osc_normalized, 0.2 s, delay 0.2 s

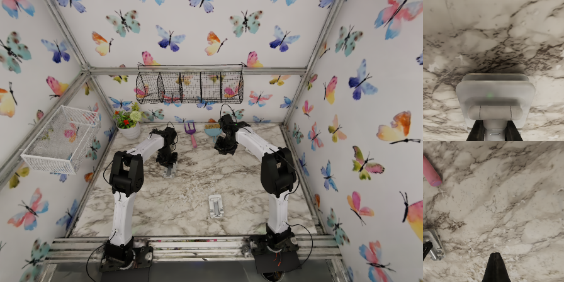R 418 -126 126, 24 25 -94, -39 -86 -33, 0. L 416 153 35, -1 1 -100, -16 -99 -1, 21. Camera -127 -23 875, 64 -6 -77, -9 -100 0

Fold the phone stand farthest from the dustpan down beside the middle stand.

[0.043, -0.169, 0.036, -0.121, -0.005, -0.102, 1.00, -0.001, 0.003, -0.002, 0.000, 0.000, 0.000, 0.66]
